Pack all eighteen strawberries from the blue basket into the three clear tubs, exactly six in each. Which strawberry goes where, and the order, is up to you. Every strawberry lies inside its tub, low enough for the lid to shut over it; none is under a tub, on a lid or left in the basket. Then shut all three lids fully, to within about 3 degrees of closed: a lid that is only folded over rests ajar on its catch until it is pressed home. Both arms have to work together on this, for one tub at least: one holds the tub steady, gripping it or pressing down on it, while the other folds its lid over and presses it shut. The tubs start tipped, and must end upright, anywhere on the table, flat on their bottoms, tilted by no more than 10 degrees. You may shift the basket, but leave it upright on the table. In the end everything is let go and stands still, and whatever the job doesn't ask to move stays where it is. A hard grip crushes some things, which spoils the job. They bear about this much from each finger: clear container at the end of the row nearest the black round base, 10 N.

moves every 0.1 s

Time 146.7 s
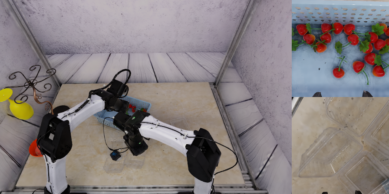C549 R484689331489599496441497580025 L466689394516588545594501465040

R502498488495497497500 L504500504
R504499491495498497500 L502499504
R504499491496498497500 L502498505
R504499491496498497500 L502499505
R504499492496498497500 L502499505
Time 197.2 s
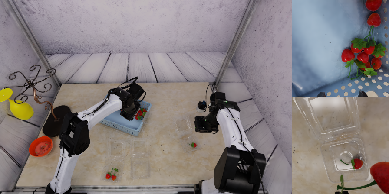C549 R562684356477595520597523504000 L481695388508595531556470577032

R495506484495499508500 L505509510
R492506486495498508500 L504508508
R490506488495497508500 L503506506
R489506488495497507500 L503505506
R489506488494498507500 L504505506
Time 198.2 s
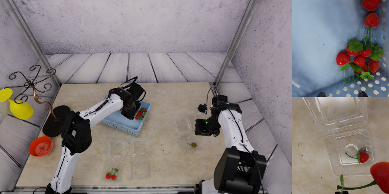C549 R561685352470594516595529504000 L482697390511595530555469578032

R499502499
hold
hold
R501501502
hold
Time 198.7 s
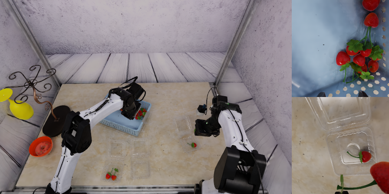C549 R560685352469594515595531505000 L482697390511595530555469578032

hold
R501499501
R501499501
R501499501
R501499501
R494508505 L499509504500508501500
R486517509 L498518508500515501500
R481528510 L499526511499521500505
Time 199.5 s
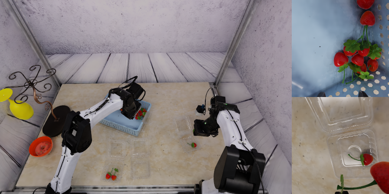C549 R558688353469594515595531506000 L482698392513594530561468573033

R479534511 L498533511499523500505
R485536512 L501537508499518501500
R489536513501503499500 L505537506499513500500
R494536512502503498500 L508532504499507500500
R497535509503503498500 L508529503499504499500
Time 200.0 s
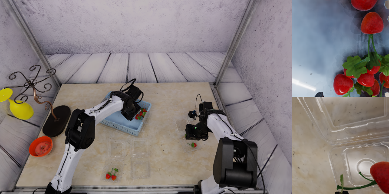C549 R552702354468594512595532505000 L483710396517595527572470562036

R500530508503502498500 L504520501
R501526507503502498500 L503511500
R501517508503501498500 L502506498
R501510505502501498500 L501505497
R501504504 L500506497
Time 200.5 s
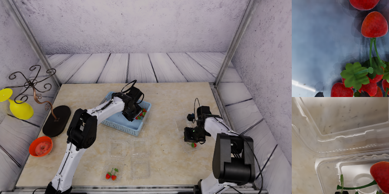C549 R552709356468594515595531504000 L484713397518595527573469561036

R501503502 L500506496
R500504500500501498532 L499506496499501500474
R500504500500501498532 L499505497499500500474
R500504499500500499521 L500501499500500500486
R500502499 L499502497
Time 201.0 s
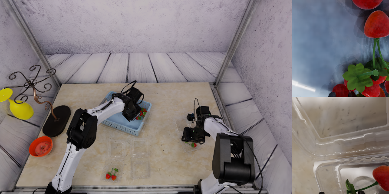C549 R552710356470594516595530504031 L484714397519594527573468561011

L499502497
L499502497
L499502497
L499502497
L499501497
L497495496
L495488494
R500493499 L493477491
R500486499 L491467489
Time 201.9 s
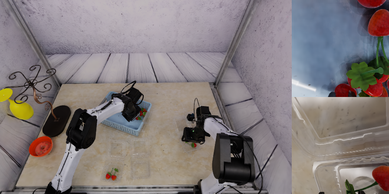C549 R552710356470594515595530504031 L483714395518595525573470561011

R501475499 L489449485
R502463501 L489432486503500498500
R509449501 L490422486504500497500
R516440496 L489421485505500497500
R518450491 L492442491504500498500
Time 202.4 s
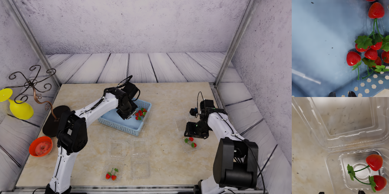C549 R555696357470594517596529503031 L478697388516596523573473562011

R515464487 L497461497504500498500
R509477485498498501500 L500474503504500498500
R506482488498498501500 L501478504504500498500
R506481493 L502478506505500497500
R506480496 L503477507505500497500
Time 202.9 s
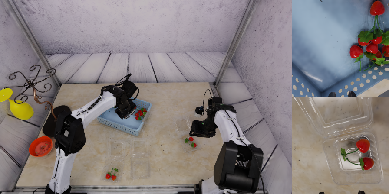C549 R559691354470595514595530502031 L477693386516596522574474562011

R506481497503498500500 L503479507505500497500
R506481497503498500500 L502482506505500497500
R505481498503498500500 L500489503503500499500
R503483499504499500500 L499495502
R502485499504499501500 L499499502
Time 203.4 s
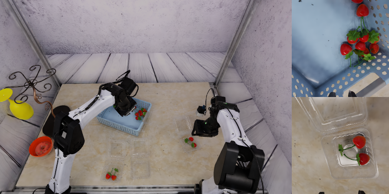C549 R561688353470595513595530503031 L478688387518595526573469561011

R501487499503499501500 L499501502
R501488500503499501500
R500488500503499501500
R500488501504499501500
R499489501504499501500
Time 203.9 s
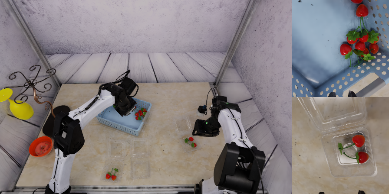C549 R562687352470594514595530503031 L478688387518595526573469561011

R499492501 L499502501
R499496501 L499502501
L500502500
hold
L500502500
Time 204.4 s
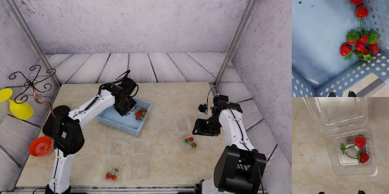C549 R561685353469594516595530505031 L477688388518595526573469561011

hold
L495505505502505502506
L491508510504510505506
L488510513506515509508
L487513512507518512505
L489515510507520514507
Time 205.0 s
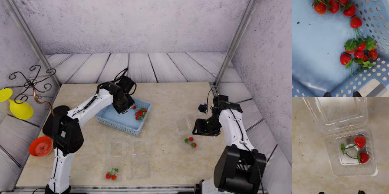C549 R561685353469594516595530505031 L474688392516594531582470549022

L490517509507521515505
L489517510507521515505
L488517511507521516500
L487517511506521516506
L488516511506521517505
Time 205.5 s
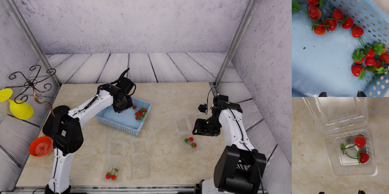C549 R561685353469594516595530505031 L471690395509592537595481524030

L488517511506521517507
L488519511505520518505
L488519511505520518507
L488519512505520519505
L488521512504520519500
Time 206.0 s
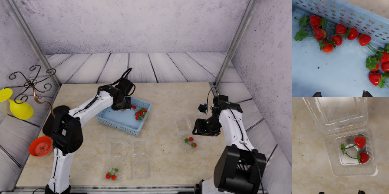C549 R561685353469594516595530505031 L467691399501590544600499499040

L488521511503519519500
L491520509501514515500
L492521507500510512500
L493521506499507509500
L493520507499506507500
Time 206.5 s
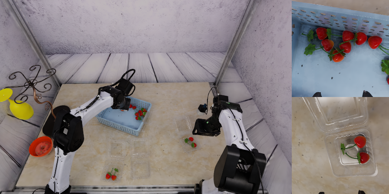C549 R561685353469594516595530505031 L464693402496588547598514484040

L492519507499505506500
L492520507499505506500
L494519506499504505500
L497519503499503504500
L499519501498502503500
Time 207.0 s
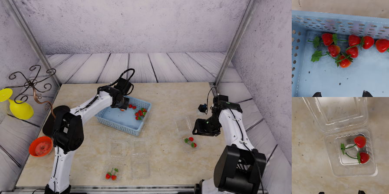C549 R561685353469594516595530505031 L461694405494587549596518479040

L500519499498501503500
L500518499498500502500
L500518499
L500516498
L500510499
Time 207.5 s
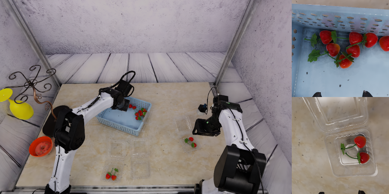C549 R561685353469594516595530505031 L461698404492588547596520479040

L501503500
L502499500
L501498500
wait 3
L502511507
L503523515
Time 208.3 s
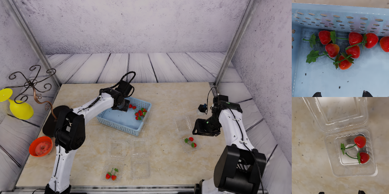C549 R561685353469594516595530505031 L461700405492588548596520479040

L502535519500501500500
L500538522
L497528520
L497520519503501498500
L499510514502501497500
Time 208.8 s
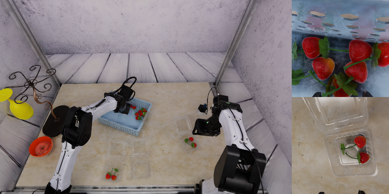C549 R561685353469594516595530505031 L460713410491588547595521478040

L500506508
L501504504
L501502503
L501503502
L501503502
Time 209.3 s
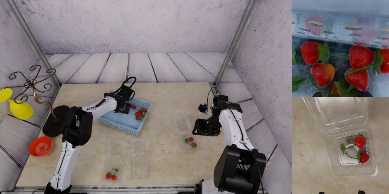C549 R561685353469594516595530505031 L461714411492588548595521478040

L500502502500500499470
L500502501500500499470
L501501501500500500482
L500501500499500500489
L499502498499500500493
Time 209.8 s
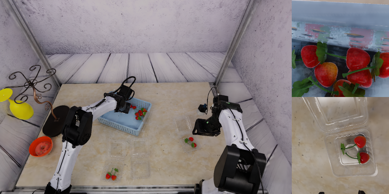C549 R561685353469594516595530505031 L461714412493587549596520478018

L500502498499500500493
L499502498499500501493
L499502498499500501504
L499502498
L500496496
L501489494
L501478490
L502468487
L500451482
L498433479
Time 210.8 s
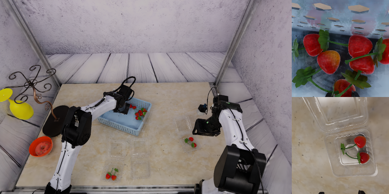C549 R561685353469594516595530505031 L459712408491590543595521477017

L498419479504500498500
L501428487506500497500
L499429487507499497500
L500450491505499498500
L501464492504499498500
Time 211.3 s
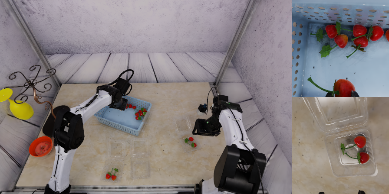C549 R561685353469594516595530505031 L458696403491590543595521476016

L503470497505499498500
L503472499506499497500
L504471500507499497500
L505471501507499497500
L504473501506499497500
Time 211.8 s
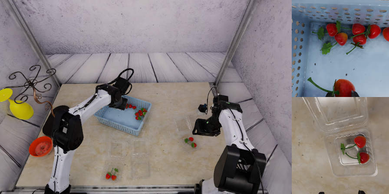C549 R561685353469594516595530505031 L458692402492589544595520476016

L502481502505499498500
L499491503503499499500
L498499502
L499502502
L500503502
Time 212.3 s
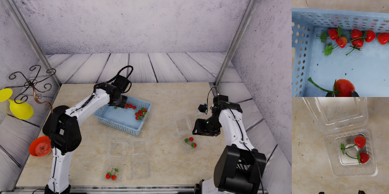C549 R561685353469594516595530505031 L459688402493588547596519478016

L500503502
L500503501
L500503501
L500503501
L500503500
L500503499
L500503499
R489498507500499498500 L500504487497501500500
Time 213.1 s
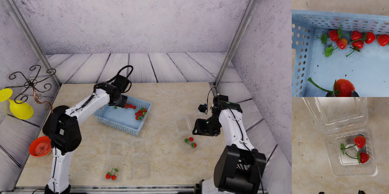C549 R561685353469594516595530504031 L459688403493588548596519478016

R479496514500497497500 L499503475496502500500
R471495521501494495495 L498502464493503499500
R469492526503493493495 L501494460493504497500
R471493528504494492494 L504489460493505495500
R472494528505495491500 L502493457491505495500
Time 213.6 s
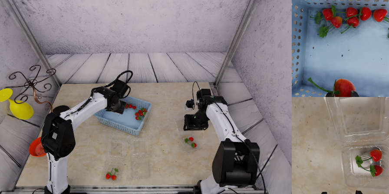C549 R549685359474596512596524515025 L458688391495590542595518473016

R472495528506496491500 L501498455489505496500
R472496527507497491500 L501501453488505497500
R472496528508498492495 L501501453487505497500
R472497530508499492495 L501501452487506497500
R472498531509500493495 L500500452487506496500
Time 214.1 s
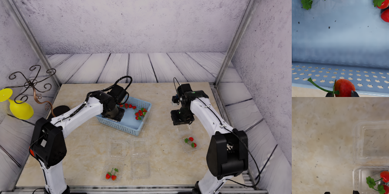C549 R537685368483597516596513523020 L458688377500595533593512466016

R471498531510500493500 L500500451487505496500
R470498531510501494500 L500500451487506497500
R470497532511502494500 L500501451486506497500
R469497533512503495494 L499501450486506497500
R470498532512503495494 L498502450486506498500
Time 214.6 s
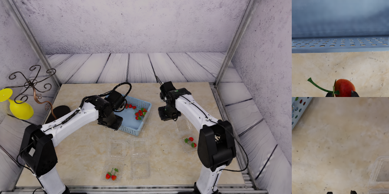C549 R524687377490597524597504526014 L458687362504598522591505459016

R469498532512504496494 L498501449486506498500
R469497533513505497500 L499501449486506498500
R468497533513505498500 L498501449485506498500
R468497533514506498500 L498501449485506498500
R468497533514506498500 L497501449485506499500
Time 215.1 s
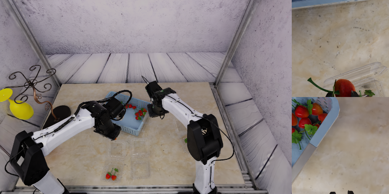C549 R512690387495594534597497523010 L458687347507599510588499452016

R467497533514507499500 L497501448485506499500
R467497533514507499500 L496501448484506499500
R467496533515508500500 L496501448484506499500
R470497531514508500495 L495500450485506500500
R473496528513507501495 L495500454486506500500
